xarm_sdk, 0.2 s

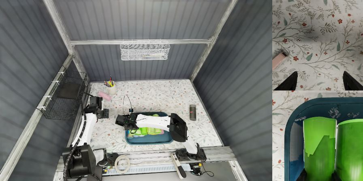R 216 103 73, 37 0 -93, 0 -100 0, 33. L 288 321 136, 42 -1 -91, -1 -100 0, 70. Camera -124 90 908, 63 -4 -77, -6 -100 0
right.set_servo_cartesian([215.5, 103.0, 72.7, -179.8, -21.5, 0.1])
right.set_gripper_position(292)
left.set_servo_cartesian([288.3, 321.3, 135.9, 179.8, -24.9, -0.5])
left.set_gripper_position(611)

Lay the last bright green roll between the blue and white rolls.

right.set_servo_cartesian([214.4, 104.0, 74.8, -179.7, -21.5, 0.0])
right.set_gripper_position(404)
